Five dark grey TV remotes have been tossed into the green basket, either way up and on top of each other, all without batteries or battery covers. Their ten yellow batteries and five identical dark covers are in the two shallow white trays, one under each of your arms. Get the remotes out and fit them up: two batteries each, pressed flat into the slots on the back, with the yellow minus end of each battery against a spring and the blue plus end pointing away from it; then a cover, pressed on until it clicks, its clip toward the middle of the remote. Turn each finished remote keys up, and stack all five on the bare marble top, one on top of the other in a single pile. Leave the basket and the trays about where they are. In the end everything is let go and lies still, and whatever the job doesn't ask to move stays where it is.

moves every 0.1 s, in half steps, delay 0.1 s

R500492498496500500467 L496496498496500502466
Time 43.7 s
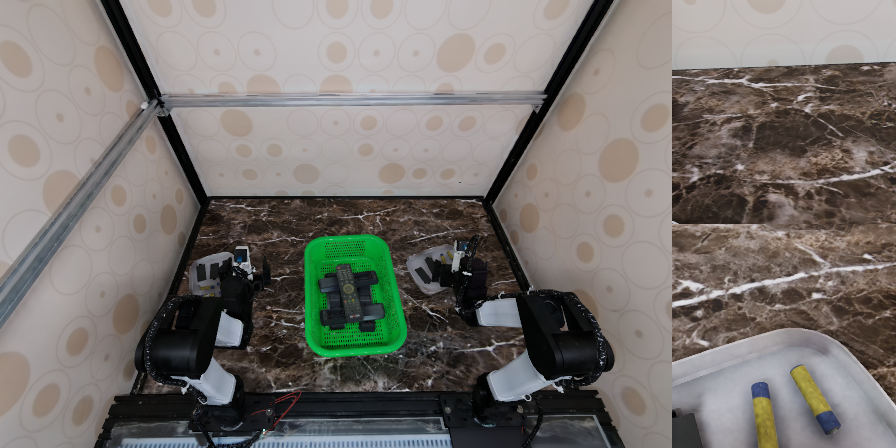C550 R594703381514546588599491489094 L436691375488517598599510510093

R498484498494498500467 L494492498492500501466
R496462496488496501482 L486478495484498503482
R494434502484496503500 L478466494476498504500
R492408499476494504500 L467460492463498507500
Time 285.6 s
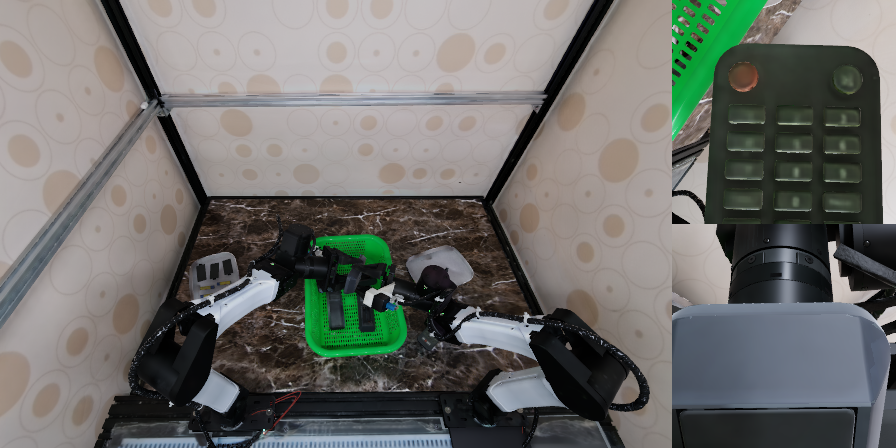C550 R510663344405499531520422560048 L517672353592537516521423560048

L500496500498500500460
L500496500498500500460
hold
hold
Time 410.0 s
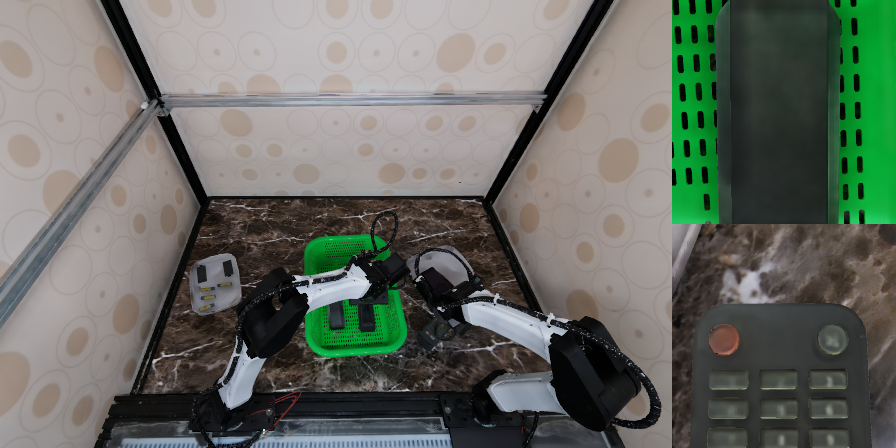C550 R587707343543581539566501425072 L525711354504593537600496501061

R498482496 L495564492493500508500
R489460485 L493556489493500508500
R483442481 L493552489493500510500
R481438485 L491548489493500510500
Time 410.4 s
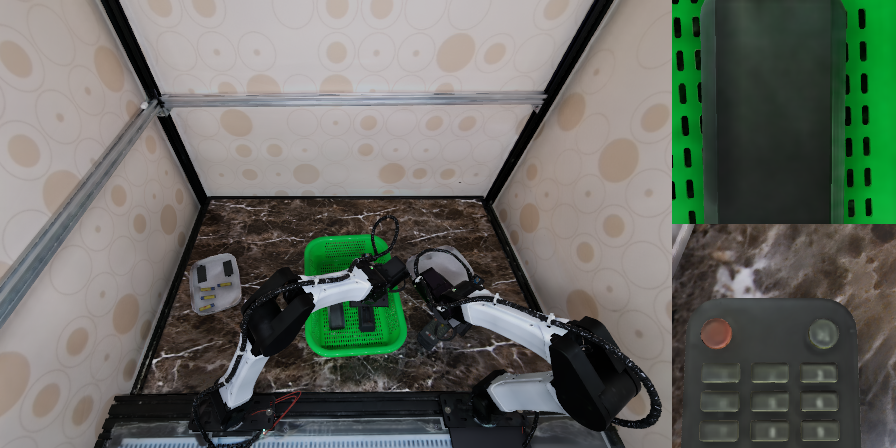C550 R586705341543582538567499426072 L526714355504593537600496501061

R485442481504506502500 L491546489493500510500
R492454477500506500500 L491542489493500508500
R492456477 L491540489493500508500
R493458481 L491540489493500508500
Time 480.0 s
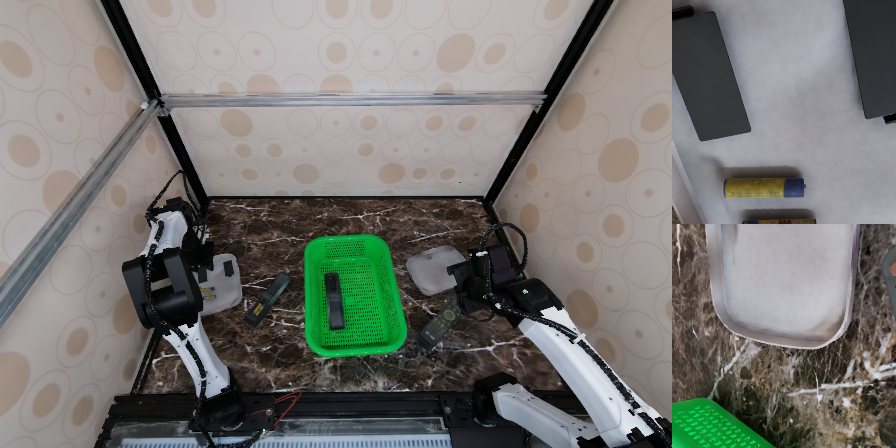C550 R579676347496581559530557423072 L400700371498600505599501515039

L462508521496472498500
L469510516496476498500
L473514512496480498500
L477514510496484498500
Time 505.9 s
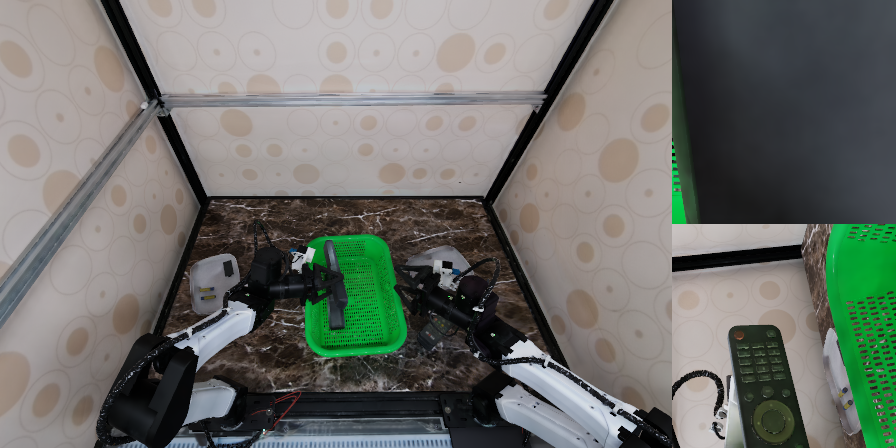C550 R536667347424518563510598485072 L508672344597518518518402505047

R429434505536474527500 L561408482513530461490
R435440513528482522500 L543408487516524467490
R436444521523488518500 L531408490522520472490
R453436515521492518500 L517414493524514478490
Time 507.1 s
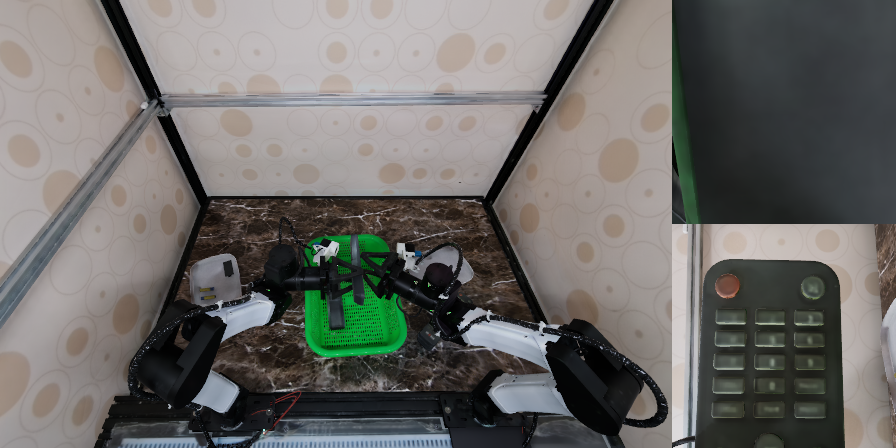C550 R517662354417504555502600497072 L518661342600501503500400502047

R479472511507498509500 L498488496
R479470509507498509500 L498494498
R479470511508498507500 L498496498
R483474507508498507500
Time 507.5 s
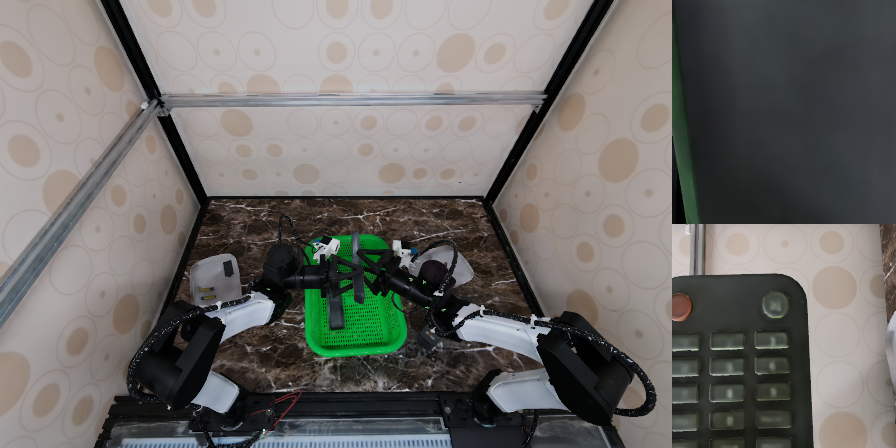C550 R515662356417502555502600498072 L518660341600499502499400500047

R488478503508498507500
R490480501506500506500
R492480499506500504500 L500504502
R492480499506498504500 L500504502
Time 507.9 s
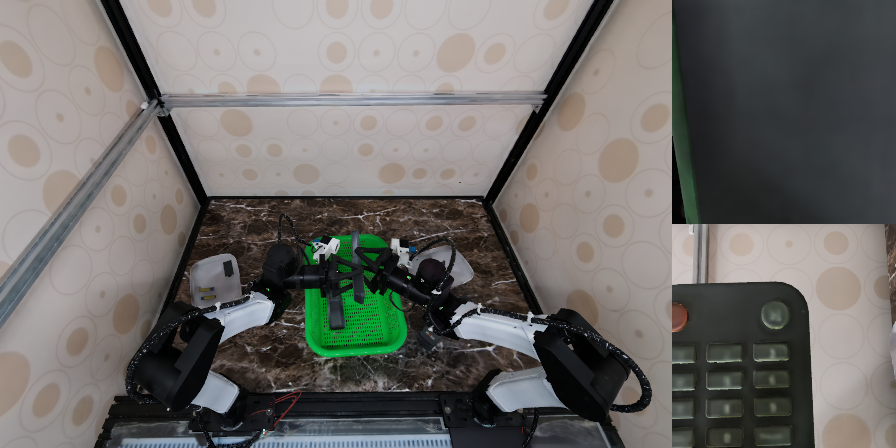C550 R514661356417502556501600498072 L518659341600499503499400499047

R494480500506498504500 L500504502
R494480500506498504500 L500504502
R494484500504498504500 L500504502
R496490500
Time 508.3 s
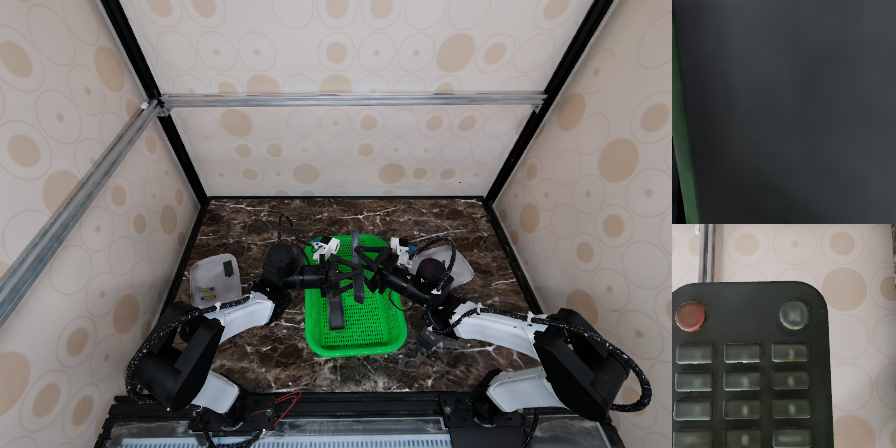C550 R514659357417500556500600500072 L518659341600499503499400499047

R498496500
hold
hold
hold
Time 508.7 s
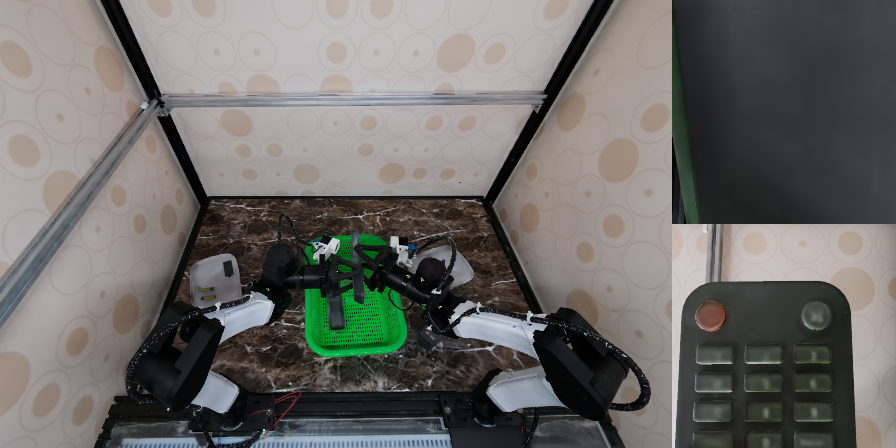C550 R514659357417499555499600501072 L518659341600499503499400499047

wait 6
R500498500
R500496500
R500496500500500500460
R500498498500500500460
R500500498500500500460
R500500498500500500460
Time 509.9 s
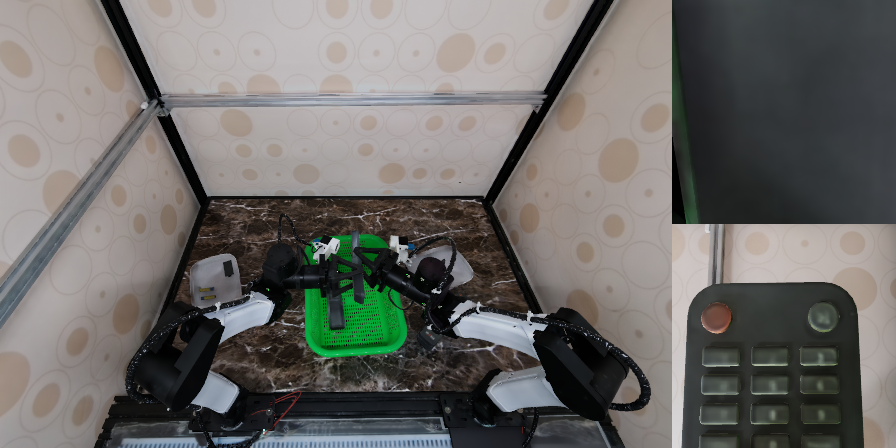C550 R513658357417498555499600501048 L518659341600499502499400499047

R500500498500500500460
R500500498500500500460
hold
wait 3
L500502500498500502529
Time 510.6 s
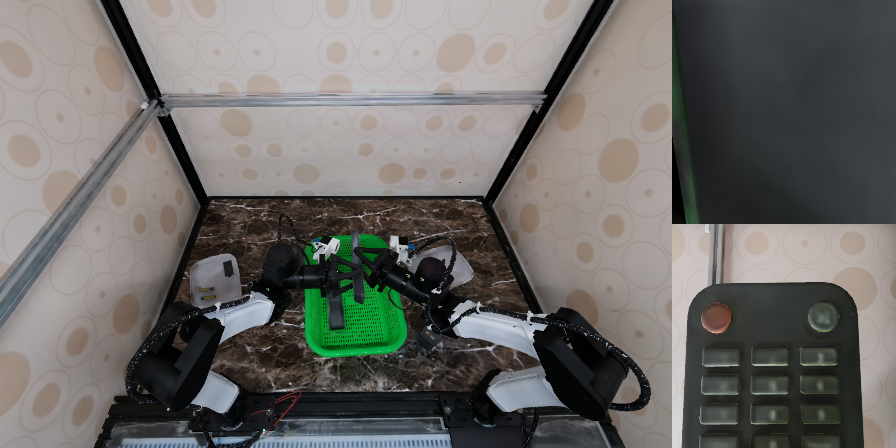C550 R513658357417498555499600501048 L518659341600499502499400499047

L500502500498500502529
L500502500498500502526
hold
hold
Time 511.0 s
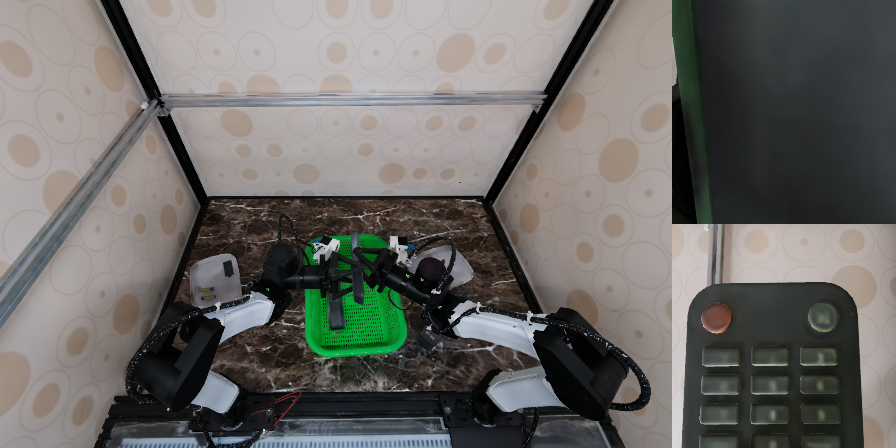C550 R513658356417499555499600501048 L518660341600500502500400500075

L500496500
L500496500
L500494500
L500494500
L494494500
L488494499
R506500496 L472496498
R513500493 L458496495
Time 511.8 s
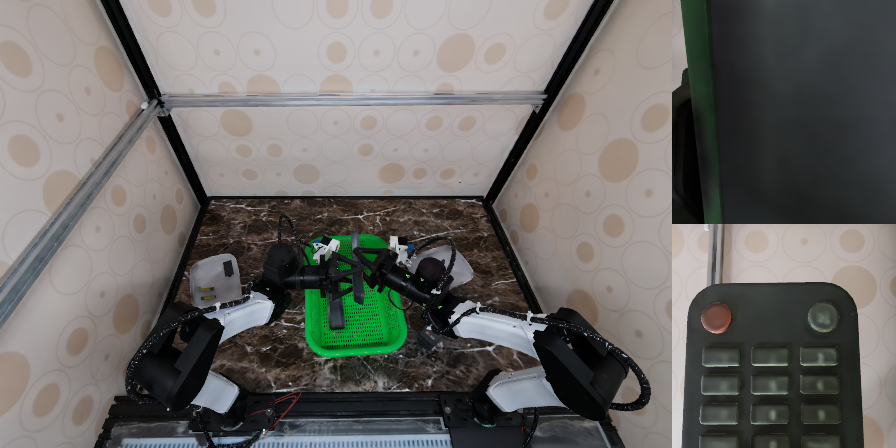C550 R513658356417499555499600501048 L517660342600500503500400500075

R527504488498504496490 L446502492500500500500
R537508483494506494490 L443514486
R552516480489512487490 L451526484492498505500
R563526483483520481490 L461532487489496507500
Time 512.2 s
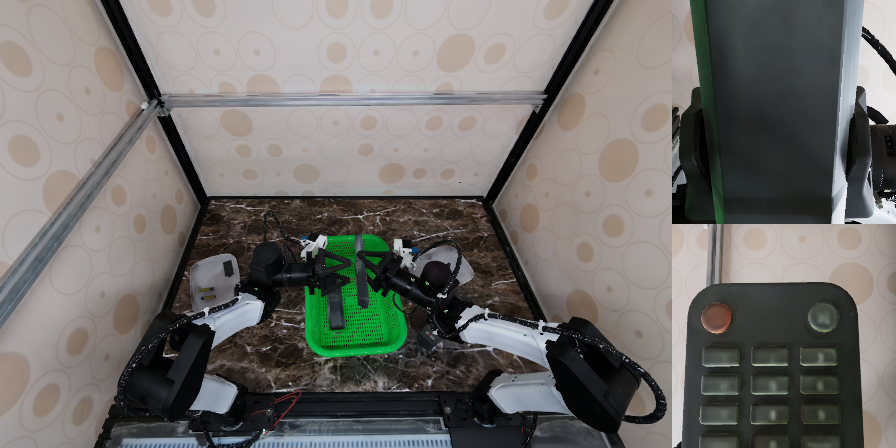C550 R517657353417500556500600500048 L508659343600499507499400499075

R571540487478526470490 L477536490487490511500
R575554491473530464490 L486544495485486513500
R579570496469534458490 L492552501483482519487
R581576496465534453490 L493558508482478521487
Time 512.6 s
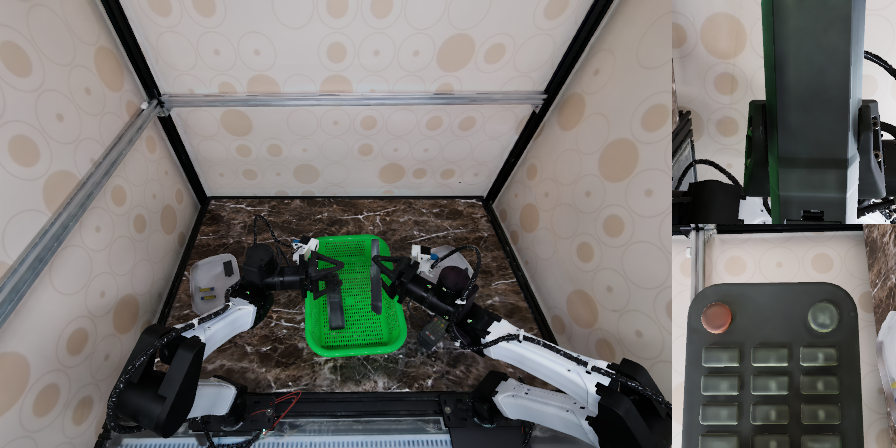C550 R527659349424513564509599491048 L505661343599504512504400502070

R581572496467534451490 L493560512482476525492
R583558494469534452490 L495560510484476527500
R585548492471532452490 L495558510484476529500
R587546488473532452490 L495554512488476531500
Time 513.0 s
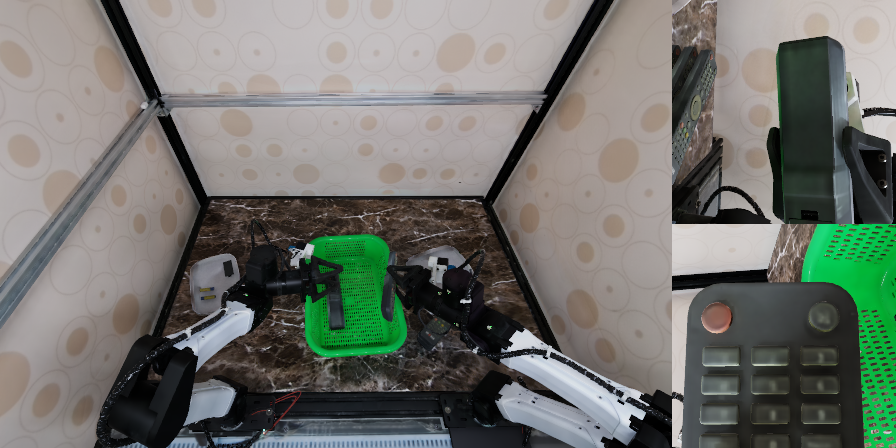C550 R538667347440537571527593474048 L505668345596517523515402510063

R587546486474530450490 L495548516490478533500
R589546484474528448490 L493544516492478533500
R592544483474526448490 L493546516493480536500
R592540481474526448490 L491548513493482538500
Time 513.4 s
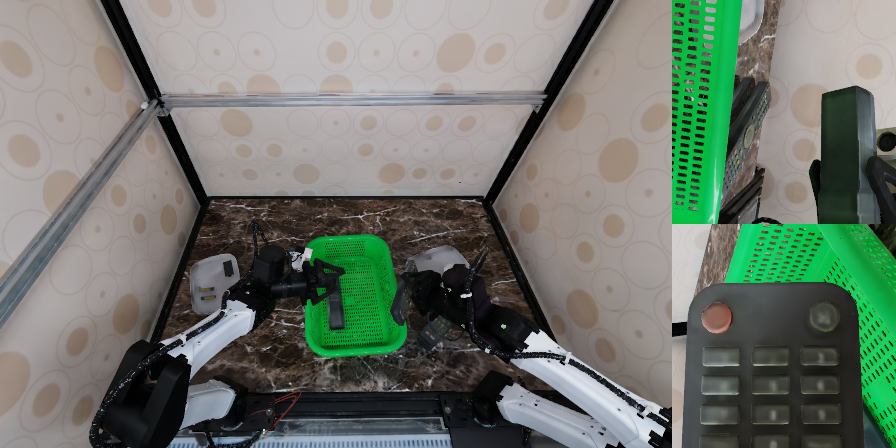C550 R549672344458557571541581459048 L505674347589533530529406516063

R596540481474526448490 L491548513493484542500
R596538479474524446490 L489548513493484544500
R596538479474522444490 L489554511493486546500
R594538477474520444490 L485564511492486548500
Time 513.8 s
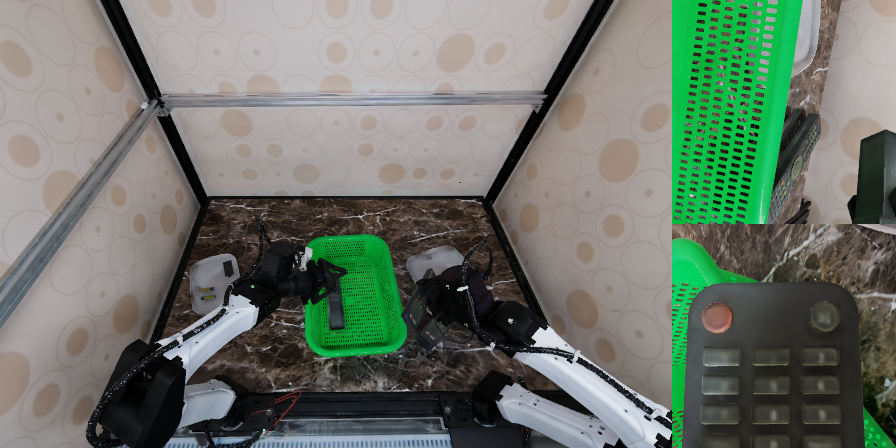C550 R561677341480572567552565445048 L505677349580548536545412518063

R594534477474518444490 L483566511492488550500
R594532477476516446490 L483562511492490552500
R592528477476514446490 L483558511494492552500
R588524476476512448490 L483556509496494554500
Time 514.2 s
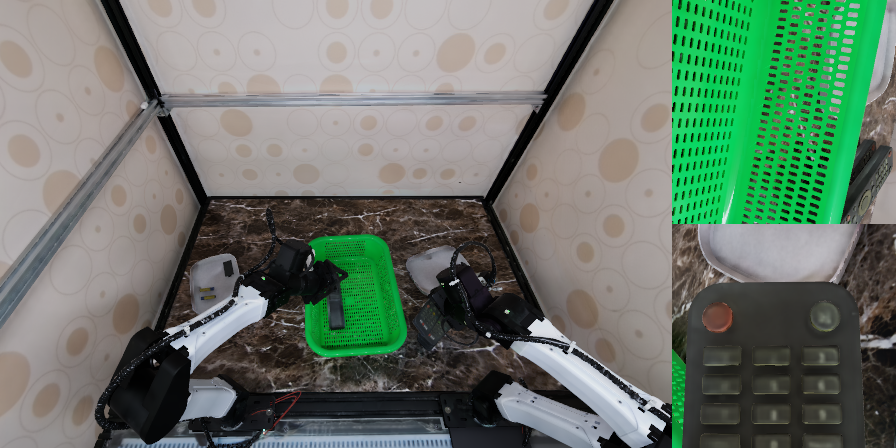C550 R572683339501581558560546435048 L504683351566565538562425522063

R584520478476510448490 L479560507496496556500
R582518478478508450490 L477560506496496556500
R578516478479506452490 L475560508498498558500
R574512477479506454490 L475558506498500558500
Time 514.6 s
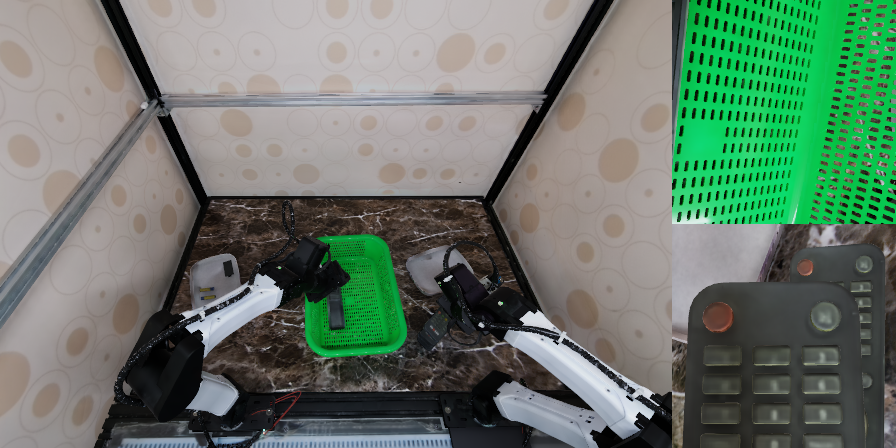C550 R581687336519585550565527429048 L504689352549579537578442521063

R568514479479506456490 L473556506500502560500
R564514479479504458490 L471554506500504560500
R551508482484504469490 L472542502499502546500
R543506483486502473490 L472540500499502544500
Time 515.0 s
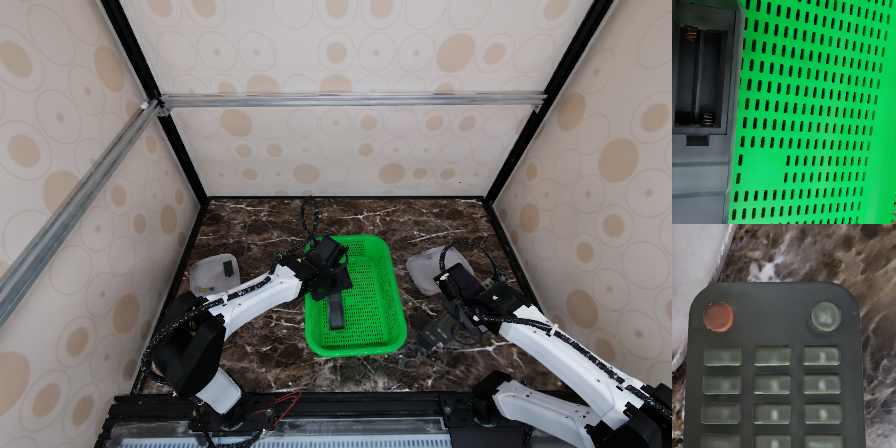C550 R587688335531584544566515426048 L504694354530588537591462517063

R539506483488502475490 L472538498499502542500
R537508483488502477490 L478538500499504542500
R533508482488502479490 L478532498498502534500
R534510480488502479490 L476530498498502534500
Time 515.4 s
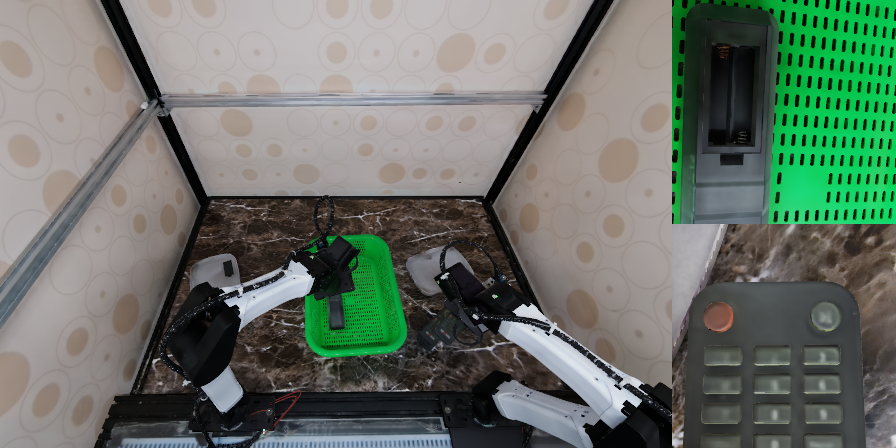C550 R588688335533584544567512426048 L503697355517591538596476514063

R534510480486502479490 L476530498498502534500
R534510480486502479490 L480530499498502534500
R534510480488502479490 L478530496498502532500
R532508480488502479490 L476528496498502528500
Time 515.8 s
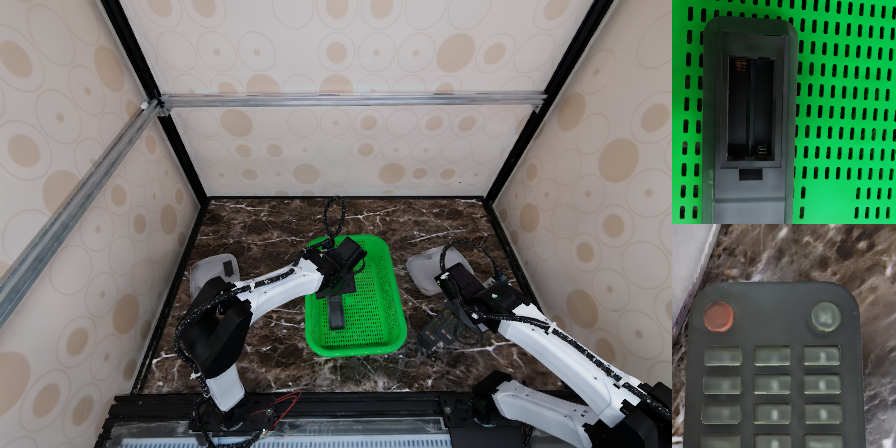C550 R589688335535583543567510426048 L503699356508592538598486512063

R531508482487502481490 L478522494496500522500
R529506482487502481490 L480518495497500518500
R527506484489502483490 L484516495497498514500
R527506482489502483490 L484516493497498512500
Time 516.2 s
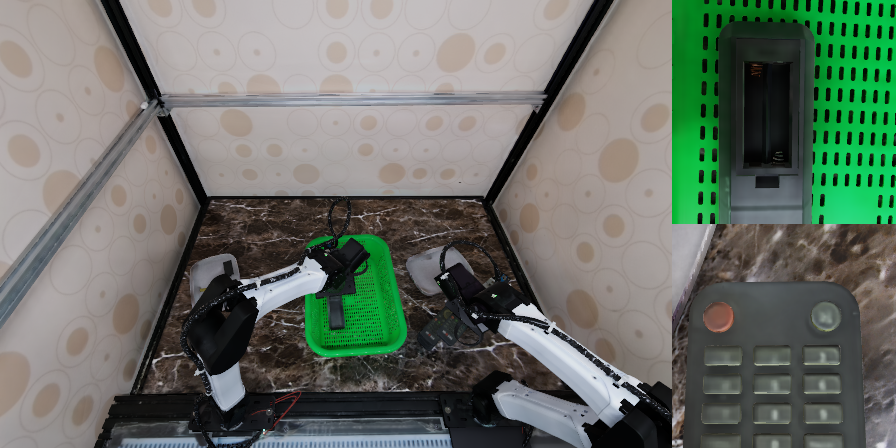C550 R590689334536583542567508426048 L502700356504592538599491511063

R523506486491502485490 L484518493497498512500
R517504489493502489490 L488516493497498510500
R509502493494502494490 L490512495498498506500
R504500496 L494506498
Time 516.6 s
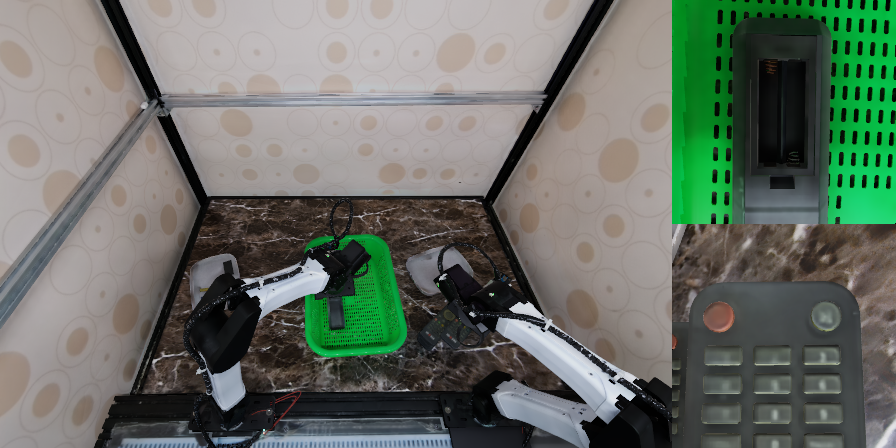C550 R593689333542582538567501425048 L501702356500593537599496511063

L496502498
hold
hold
hold
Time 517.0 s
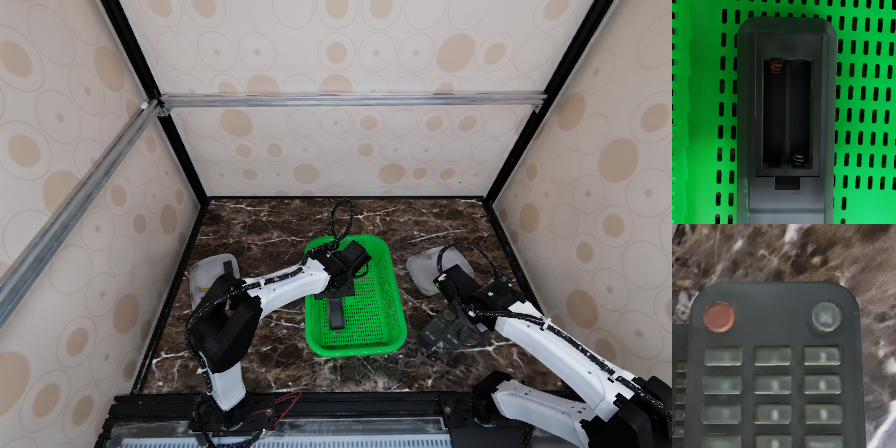C550 R593690332542582538567500425048 L500702355500593537599496511063

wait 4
L498502498
hold
hold
hold
R493504510
R487508515
R474518530
R465520544
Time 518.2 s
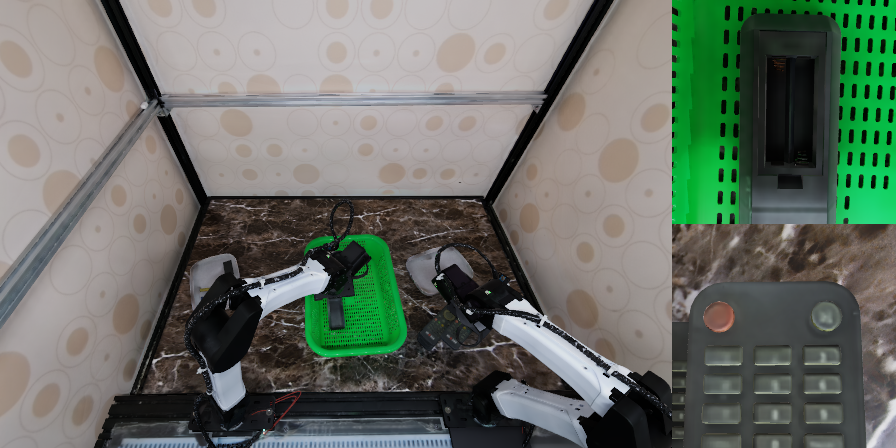C550 R593691333544583535566497425048 L500702355500593537599496511063

R465516544508500505490
R465516540510498507490
R469516534510498507490
R474518530508498505490
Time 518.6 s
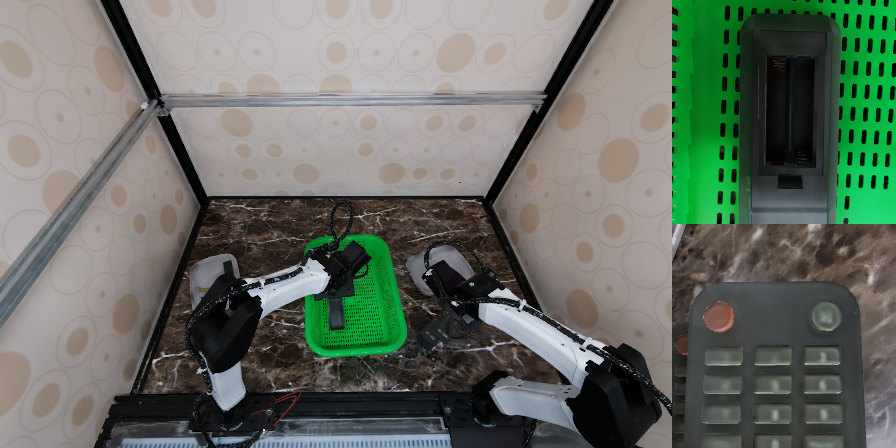C550 R589695338544583535565498424048 L500702355500593537599496511063

R476518522506498502490
R481516515506498502490
R487518509506498502490
R492520505
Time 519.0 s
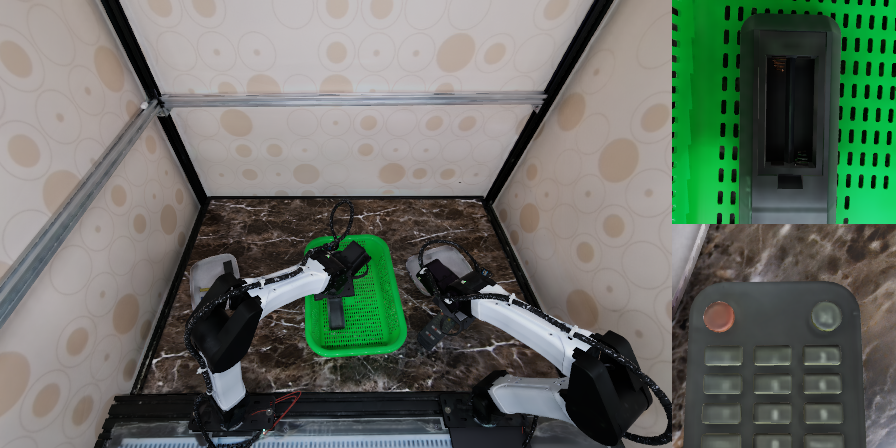C550 R587697341543583537565500424048 L500702355500593537599496511063

R496522502
R496522500
R496522500
R498520498
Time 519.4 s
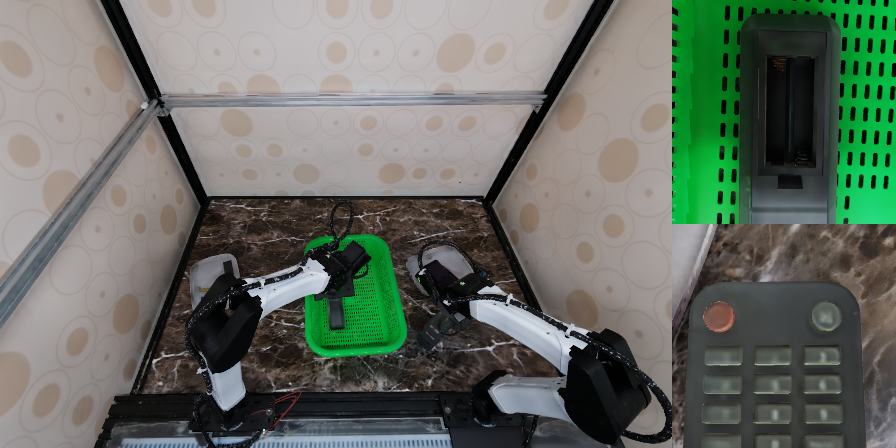C550 R587699342542582538565501424048 L500702355500593537599496511063

R498518496
R498514496
R498512496
R498512496
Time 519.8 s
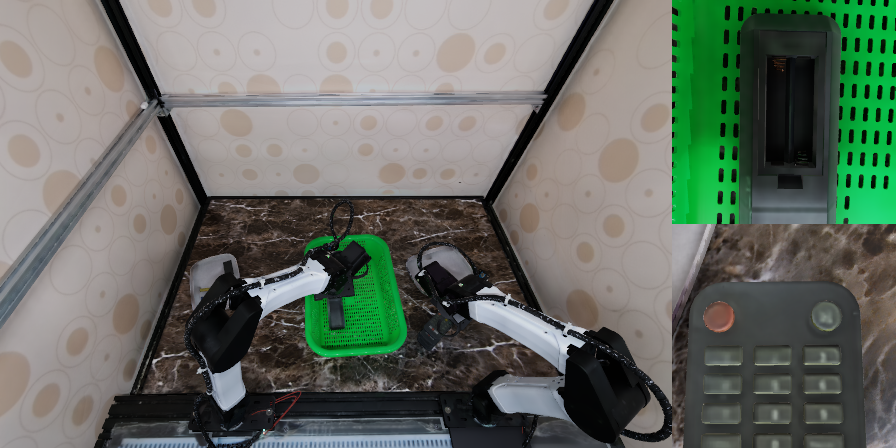C550 R587700342542582538565502424048 L500702355500593537599496511063

R498512496
R498508496
R498504500
hold
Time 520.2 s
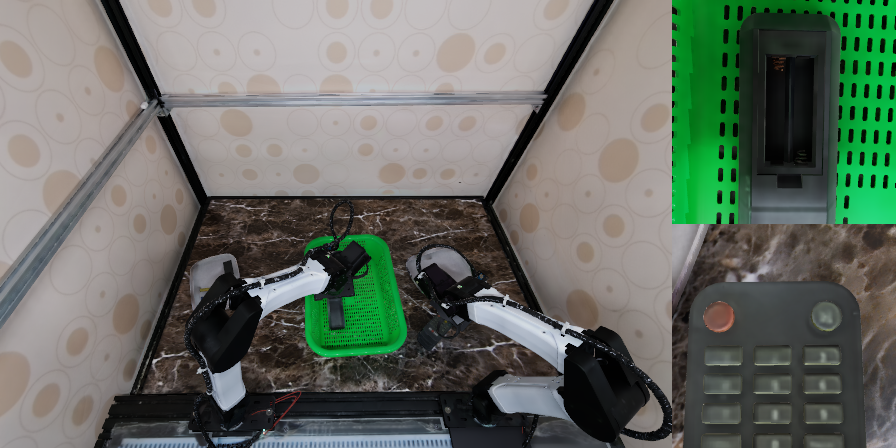C550 R586701341542582538566501425048 L500702355500593537599496511063

hold
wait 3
R502502498 L500510500
R504504498 L502520498
R502504498 L502542498498502500500
